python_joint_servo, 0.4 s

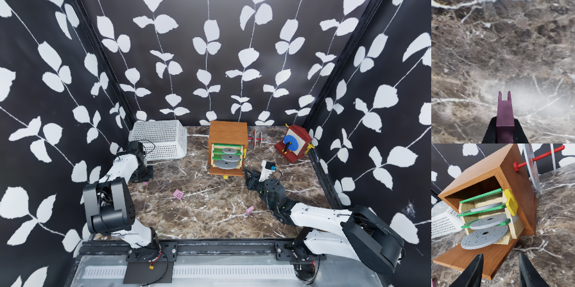R joints 42 70 17 38 21 34, 296 -117 151, 91 33 -25, 18 -86 -48, 42. L joints 13 90 62 -50 -6 3, 294 391 81, 15 13 -98, 21 -97 -9, 14. Camera -122 56 856, 64 -1 -77, -1 -100 1
right.servo_j([0.730, 1.218, 0.295, 0.668, 0.370, 0.602])
right.gripper.move(0.042)
left.servo_j([0.232, 1.571, 1.083, -0.870, -0.104, 0.048])
left.gripper.move(0.014)

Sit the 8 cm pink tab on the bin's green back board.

right.servo_j([0.739, 1.216, 0.300, 0.647, 0.362, 0.611])
left.servo_j([-0.277, 1.356, 0.963, -0.751, -0.420, 0.088])
left.gripper.move(0.000)
